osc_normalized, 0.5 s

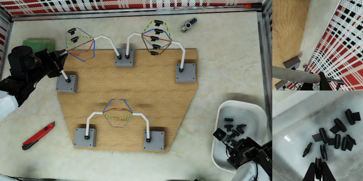R 149 -464 39, 27 1 -96, 72 -67 20, 10. L 498 148 153, 72 -36 -59, 69 29 66, 10. Camera 123 -238 942, 26 14 -95, 0 -99 -14

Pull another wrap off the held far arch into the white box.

[0.000, 0.000, 0.004, -0.003, -0.006, 0.005, 1.00, 0.000, 0.000, 0.000, 0.000, 0.000, 0.000, 1.00]
